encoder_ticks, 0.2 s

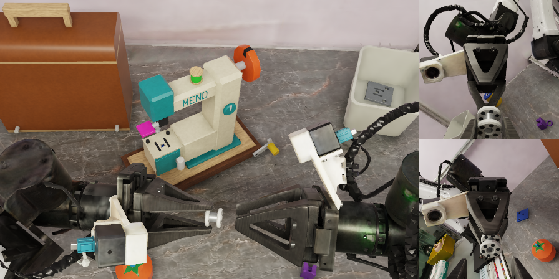R joints 27 47 26 12 -55 36, 169 -65 259, 14 99 -8, 70 -16 -70, 39. L joints -37 78 28 57 60 41, 174 -9 252, -13 -99 6, -70 5 -72, 21. Camera -29 0 681, 59 -4 -81, -2 -100 4
2355,2585,2339,2184,1422,2457,39,1630,2937,2366,2698,2733,2513,21

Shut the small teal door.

2354,2586,2342,2175,1415,2449,40,1630,2937,2366,2698,2733,2513,11
